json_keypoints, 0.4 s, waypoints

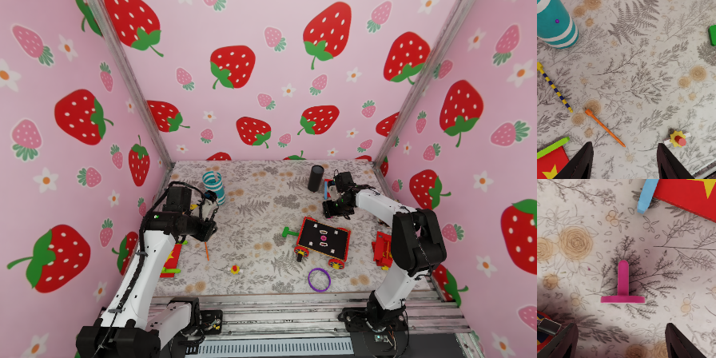R 387 -236 66, 33 4 -94, 15 -99 1, 74. L 253 256 190, 45 -26 -86, -49 -87 0, 53. Camera -132 66 863, 67 -2 -74, -2 -100 1
{"right": {"points": [347.3, -240.7, 178.9, 380.0, -189.3, 65.5, 394.2, -281.9, 66.2]}, "left": {"points": [199.2, 287.1, 293.0, 235.3, 224.6, 190.5, 271.0, 287.8, 190.2]}}

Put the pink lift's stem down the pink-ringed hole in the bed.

{"right": {"points": [355.7, -241.0, 155.5, 390.8, -188.6, 43.2, 404.2, -281.5, 43.2]}, "left": {"points": [199.2, 287.2, 293.2, 235.2, 224.7, 190.7, 270.9, 288.1, 190.4]}}
